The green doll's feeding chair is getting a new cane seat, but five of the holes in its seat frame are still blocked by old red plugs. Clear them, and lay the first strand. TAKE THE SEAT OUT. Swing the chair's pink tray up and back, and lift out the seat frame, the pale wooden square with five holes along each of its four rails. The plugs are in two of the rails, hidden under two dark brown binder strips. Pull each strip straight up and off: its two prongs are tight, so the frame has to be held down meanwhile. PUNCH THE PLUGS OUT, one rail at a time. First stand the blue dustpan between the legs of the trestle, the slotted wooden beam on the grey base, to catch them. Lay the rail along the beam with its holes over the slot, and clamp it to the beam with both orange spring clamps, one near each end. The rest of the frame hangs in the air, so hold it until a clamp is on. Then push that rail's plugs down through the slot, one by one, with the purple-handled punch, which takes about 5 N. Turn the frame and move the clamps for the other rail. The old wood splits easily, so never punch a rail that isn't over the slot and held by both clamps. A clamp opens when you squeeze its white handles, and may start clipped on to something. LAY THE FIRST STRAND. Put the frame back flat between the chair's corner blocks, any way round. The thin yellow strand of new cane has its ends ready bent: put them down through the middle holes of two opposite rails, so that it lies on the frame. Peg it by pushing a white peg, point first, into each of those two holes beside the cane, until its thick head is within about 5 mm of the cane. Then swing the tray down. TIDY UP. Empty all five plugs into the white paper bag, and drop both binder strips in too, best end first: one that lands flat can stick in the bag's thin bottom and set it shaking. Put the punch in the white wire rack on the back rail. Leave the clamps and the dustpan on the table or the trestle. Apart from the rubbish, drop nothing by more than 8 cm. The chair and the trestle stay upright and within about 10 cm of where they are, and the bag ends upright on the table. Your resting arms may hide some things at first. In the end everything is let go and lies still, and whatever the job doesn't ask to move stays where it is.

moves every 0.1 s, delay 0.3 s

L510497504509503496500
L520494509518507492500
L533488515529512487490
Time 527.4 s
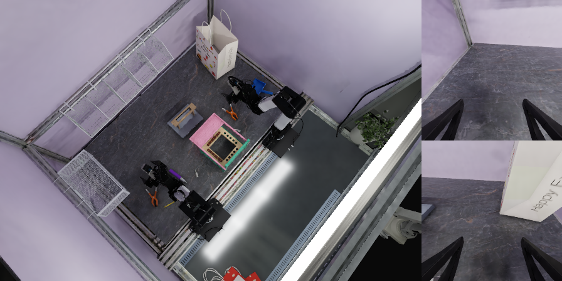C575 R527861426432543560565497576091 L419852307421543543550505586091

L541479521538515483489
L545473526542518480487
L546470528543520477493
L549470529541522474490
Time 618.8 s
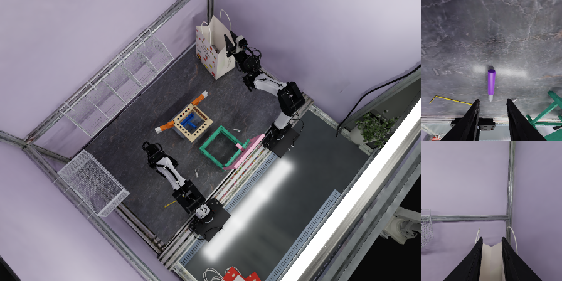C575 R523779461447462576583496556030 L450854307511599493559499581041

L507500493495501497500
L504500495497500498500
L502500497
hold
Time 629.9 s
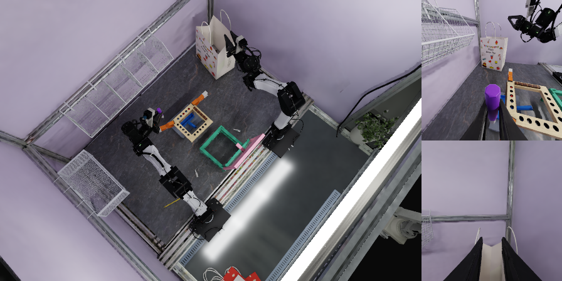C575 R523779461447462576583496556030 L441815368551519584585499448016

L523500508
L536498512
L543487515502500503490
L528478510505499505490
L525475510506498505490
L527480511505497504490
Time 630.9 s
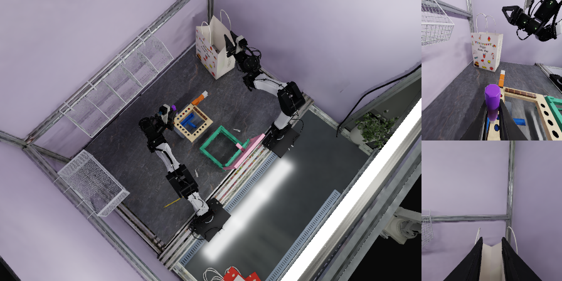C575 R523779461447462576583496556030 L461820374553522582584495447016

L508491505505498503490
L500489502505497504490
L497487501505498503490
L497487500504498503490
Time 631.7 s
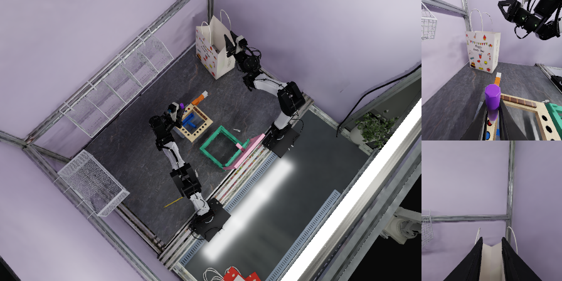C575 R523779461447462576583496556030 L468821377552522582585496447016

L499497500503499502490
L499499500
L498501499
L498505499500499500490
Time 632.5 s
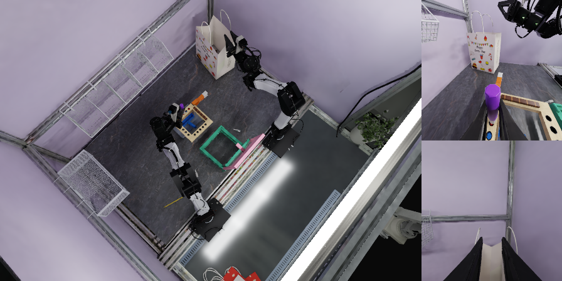C575 R523779461447462576583496556030 L468822377551520583585499448016

L498533498490497496490
L497533498489497496490
L497537498488497495490
L497540497486497494490
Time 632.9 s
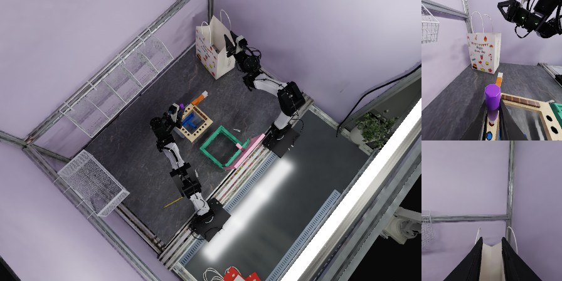C575 R523779461447462576583496556030 L468822376551520584585500448016

L497543497485497494490
L497546497485497493490
L497549496484496493490
L497551496483496492490
L497553496482496492490
L498545497485498493490
L499541497486498493490
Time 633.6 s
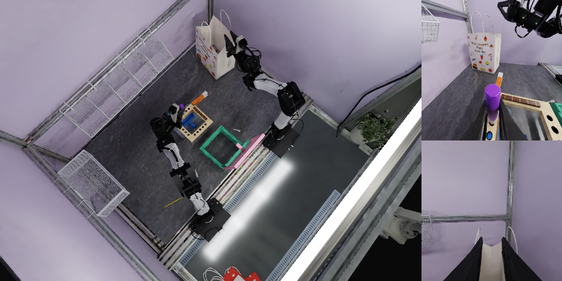C575 R523779461447462576583496556030 L467825376549522584586498450016

L499541497486498493490
L498541497485498493490
L498541497486498493490
L498541497486498493490
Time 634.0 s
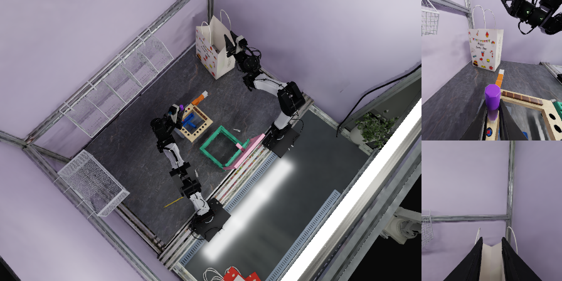C575 R523779461447462576583496556030 L467826376549522584587498450016

L498541497486498493490
L498541497485498493490
L499530498489498495490
L500518499493499497490
L500509500496499499490
L499500501499499500490
L498493500
L498486500
L498479500
L498472500
L499469499
L500467498
L500472498
L500478499
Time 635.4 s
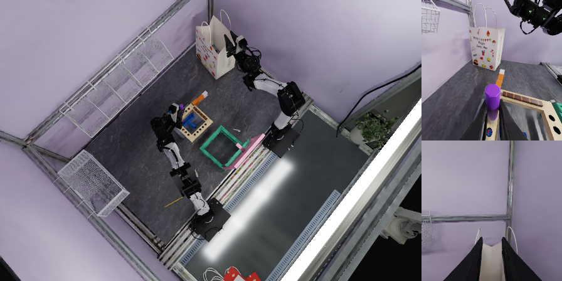C575 R523779461447462576583496556030 L467824377548524584587496451016

L500483500
L500485500
L500484500
L499484500
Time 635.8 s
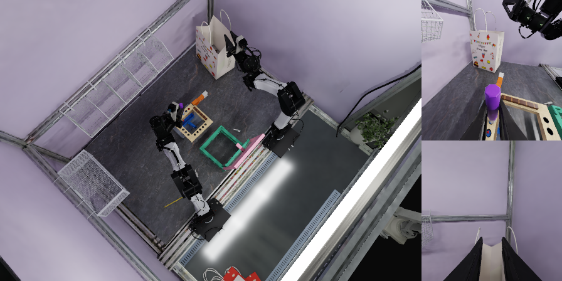C575 R523779461447462576583496556030 L467821377548524584587496451016

L500485500503501501490
L501489499
L501494499
L501498499
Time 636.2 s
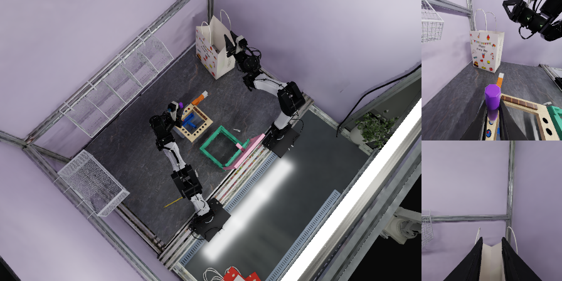C575 R523779461447462576583496556030 L467818377548524584587497451016

hold
hold
hold
hold
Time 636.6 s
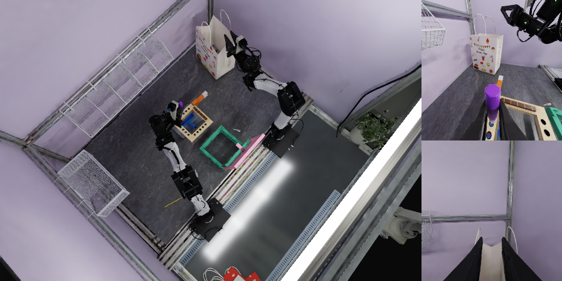C575 R523779461447462576583496556030 L467816377549523584587498450016

L505502506
L511503512501501500490
L516505517502502501490
L519508522503502501490
L515512521
L508518519
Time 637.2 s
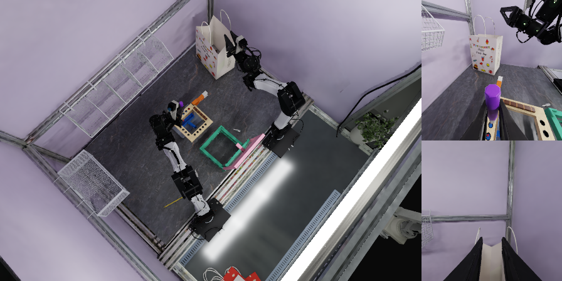C575 R523779461447462576583496556030 L469815377550522584586498449016

L500520514
L497518511499497500490
L496515509
L496515509
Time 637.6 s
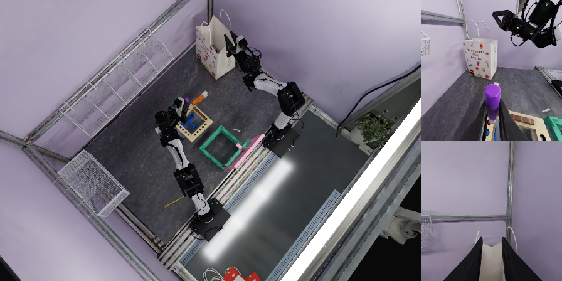C575 R523779461447462576583496556030 L475814381553520583584500446016

L496518508
L497520508
L498522507
L499520505
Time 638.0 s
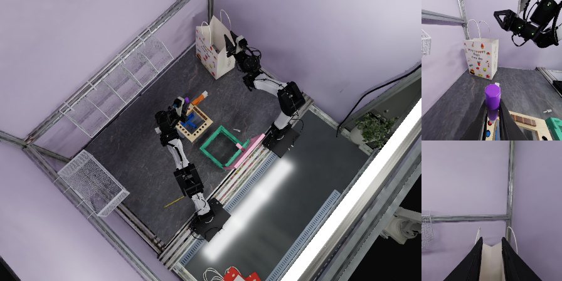C575 R523779461447462576583496556030 L474814382552519583585500447016

L499521504
L500523504
L500527503497499499490
L500530503496499499490
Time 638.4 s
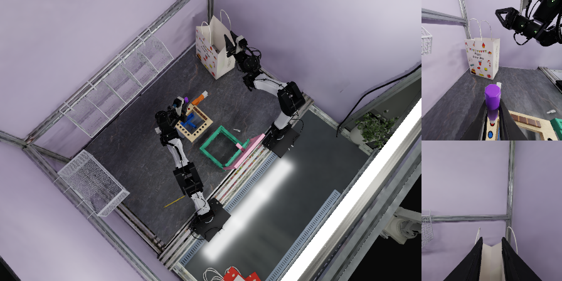C575 R523779461447462576583496556030 L474815382551519584585501448016

L500535502494499498490
L500539501492498498490
L500542500491498497490
L500543499490498497490
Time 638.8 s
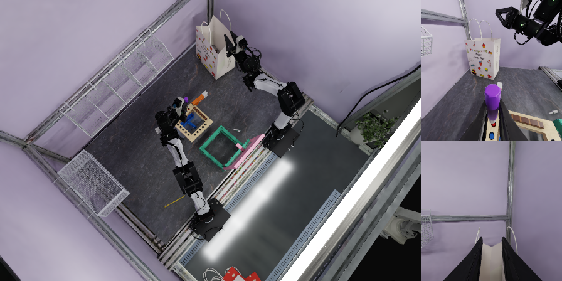C575 R523779461447462576583496556030 L474818383551519584585501448016

L500544499489498497490
L501544498489497497490
L500542498489497497490
L500545497488497496490
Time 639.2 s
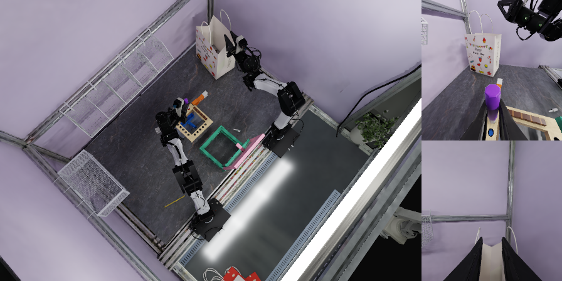C575 R523779461447462576583496556030 L473822383551521584586498448016

L500547497487498496490
L500550496486497495490
L499552496485497495490
L499555496484497495490
